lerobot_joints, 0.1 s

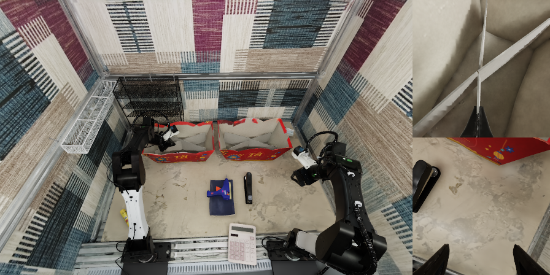R joints -23 72 66 -65 -17 -47, 264 -365 192, 39 14 -91, 43 -90 5, 77. L joints 4 129 106 -46 38 61, 516 240 97, 32 -58 -75, -89 -46 -2, 2. Camera -106 46 903, 64 0 -77, -1 -100 -1
{"right_j1.pos": -23.2, "right_j2.pos": 71.7, "right_j3.pos": 66.5, "right_j4.pos": -65.2, "right_j5.pos": -17.3, "right_j6.pos": -46.9, "right_grip.pos": 82, "left_j1.pos": 4.4, "left_j2.pos": 129.1, "left_j3.pos": 106.3, "left_j4.pos": -46.4, "left_j5.pos": 37.7, "left_j6.pos": 60.6, "left_grip.pos": 2}

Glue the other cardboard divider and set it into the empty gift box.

{"right_j1.pos": -24.2, "right_j2.pos": 72.5, "right_j3.pos": 67.6, "right_j4.pos": -66.7, "right_j5.pos": -19.0, "right_j6.pos": -47.0, "right_grip.pos": 83, "left_j1.pos": 4.0, "left_j2.pos": 129.5, "left_j3.pos": 104.1, "left_j4.pos": -44.9, "left_j5.pos": 37.7, "left_j6.pos": 60.6, "left_grip.pos": 0}
